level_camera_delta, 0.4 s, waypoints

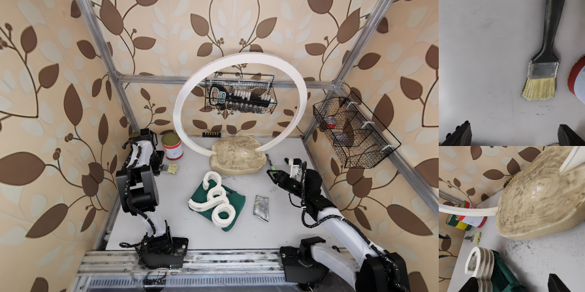R 279 710 456, -55 36 75, 68 72 15, 59. L -277 777 522, 2 98 19, 3 -19 98, 74. Camera 909, 3 75 66, 100 -4 0

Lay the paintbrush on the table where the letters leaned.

done
